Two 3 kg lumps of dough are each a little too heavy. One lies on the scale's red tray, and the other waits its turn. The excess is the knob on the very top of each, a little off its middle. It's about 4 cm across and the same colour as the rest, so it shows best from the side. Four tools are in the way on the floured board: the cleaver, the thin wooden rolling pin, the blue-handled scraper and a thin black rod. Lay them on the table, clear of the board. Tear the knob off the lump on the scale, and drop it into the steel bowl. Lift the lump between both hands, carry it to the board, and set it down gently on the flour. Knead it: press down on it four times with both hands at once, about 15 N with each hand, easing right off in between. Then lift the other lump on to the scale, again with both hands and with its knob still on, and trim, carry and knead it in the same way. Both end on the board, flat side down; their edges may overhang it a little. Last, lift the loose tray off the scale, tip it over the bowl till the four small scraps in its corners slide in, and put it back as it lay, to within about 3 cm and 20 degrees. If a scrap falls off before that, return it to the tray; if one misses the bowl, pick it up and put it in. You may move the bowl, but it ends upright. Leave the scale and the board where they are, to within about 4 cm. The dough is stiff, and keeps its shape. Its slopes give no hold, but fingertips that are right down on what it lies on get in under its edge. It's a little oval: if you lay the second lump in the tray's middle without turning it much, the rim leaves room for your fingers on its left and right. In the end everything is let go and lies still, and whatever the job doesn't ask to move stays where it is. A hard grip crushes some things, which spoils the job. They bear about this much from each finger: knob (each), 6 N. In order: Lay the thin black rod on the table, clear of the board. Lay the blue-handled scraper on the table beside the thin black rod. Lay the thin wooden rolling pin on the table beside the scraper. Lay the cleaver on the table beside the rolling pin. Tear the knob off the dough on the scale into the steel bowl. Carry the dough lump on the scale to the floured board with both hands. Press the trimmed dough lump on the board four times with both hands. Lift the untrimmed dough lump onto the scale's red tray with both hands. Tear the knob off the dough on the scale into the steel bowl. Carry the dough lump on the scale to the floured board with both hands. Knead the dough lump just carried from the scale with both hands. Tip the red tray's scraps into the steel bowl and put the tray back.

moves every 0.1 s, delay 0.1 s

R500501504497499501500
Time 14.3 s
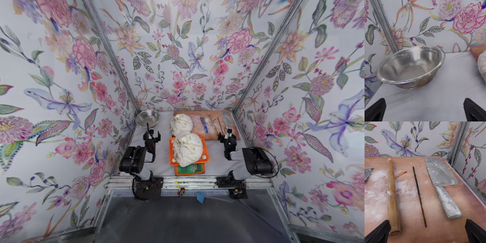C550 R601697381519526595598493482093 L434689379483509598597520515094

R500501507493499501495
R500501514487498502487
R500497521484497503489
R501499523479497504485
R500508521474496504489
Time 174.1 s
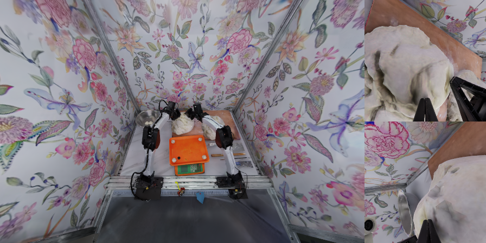C550 R508686432438550560547585477000 L494685424545571554577438517000

R533669443453503475500 L475633446458496517500
R533668443453503475500 L475631446458496517500
R533668443453503475500 L475630446458496517500
R533668443453503475500 L475632445458496517500
R533668443453503475500 L475632445458496517500
R533668443453503475500 L475632446458496517500
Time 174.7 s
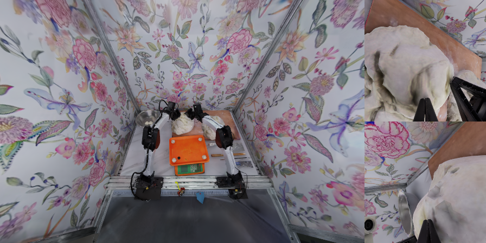C550 R508686432438550560547585477000 L494685424545571555577438517000

R533668443453503475500 L475630446458496517500
R533668443453503475500 L475631445457496517500
R522629464466502482500 L484600466469497512500
R512589485478502488500 L493567486481498506500
R506544497489501494500 L497533497491499502500
R500499509501501500500 L502499509500500499500
R500492508 L502492508
R500486508 L502484509
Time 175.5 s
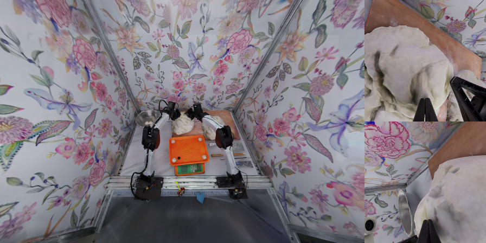C550 R508684432438550560547586478000 L494684424545570555577438516000

R502499505 L500495505
R503516501494501497500 L498512501494499501500
R504537499492501496500 L497535497491499502500
R504546499492501496500 L497545497491499502500
R504551500493501497500 L498550498491499502500
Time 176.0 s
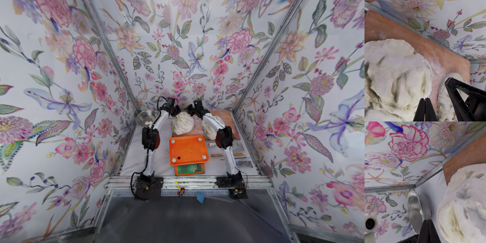C550 R507674434436545563545588482000 L495674426546566559576436513000

R503554500494501497500 L498550499493499501500
R509591488483501491500 L494572489485499505500
R516627476472502485500 L489600476475498509500
R524653459462502480500 L483617460466497512500
R533681441452503474500 L477640443456497516500
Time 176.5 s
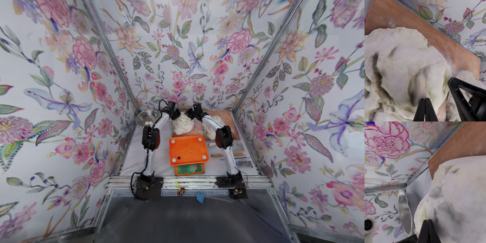C550 R508686432438551560547585477000 L494685424545570555576438516000

R532677442453503474500 L477638443456497517500
R533675442453503474500 L477636444456497517500
R532673443454503474500 L477635444456497517500
R533673443454503474500 L477635444456497517500
R533673443454503474500 L477635444457497517500
R533672443454503474500 L477635444457497517500
R532672443454503475500 L477635444456497517500
R532672443454503475500 L477635444456497517500
R522630463466502482500 L487599463468498511500
R512587482478501489500 L496563482480499505500
R506546493488501495500 L501530494489500501500
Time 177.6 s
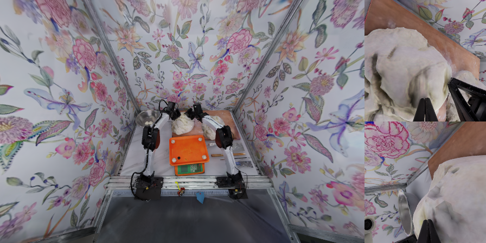C550 R508686432437550560547585477000 L494685425546569556576437515000

R500505505499500500500 L505497505499500498500
R500499504 L504490505
R500491504 L504483505
R501500503496500499500 L503492502497500499500
R503515501494500498500 L502508499494500500500
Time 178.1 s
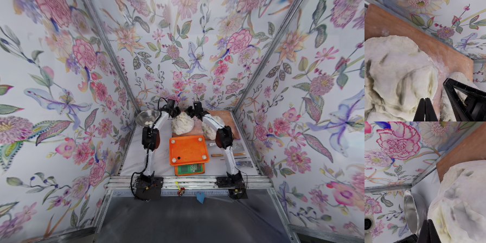C550 R507678434437547562545587481000 L495676427547566559575435512000

R503535499492500497500 L501529496491500501500
R504547498491501497500 L501538496491500501500
R504553499492501497500 L502543498492500500500
R503557499492501497500 L502549498492500500500
R510591487482501491500 L497575485483499504500
